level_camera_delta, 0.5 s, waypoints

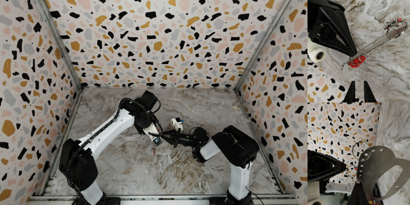R 57 738 405, -98 -5 18, -5 100 5, 2. L 7 694 416, 32 92 22, -80 38 -46, 14. Camera 875, 2 77 64, 100 -2 0

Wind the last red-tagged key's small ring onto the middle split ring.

R500497500501500500498 L502495501522499433501
